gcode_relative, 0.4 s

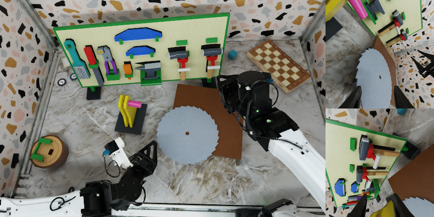R 381 -156 227, 81 28 -52, -43 -32 -84, 40. L 197 67 158, 89 -37 -25, 3 -51 86, 47. Camera -13 -21 860, 44 7 -90, 3 -100 -6

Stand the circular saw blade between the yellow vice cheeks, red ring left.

T1 G91 G1 X4.3 Y0.4 Z7.4 A18.7 B-0.3 C-7.5 S40.2
T2 G91 G1 X-36.9 Y-43.7 Z-42.6 A-12.1 B0.9 C-0.9 S49.9
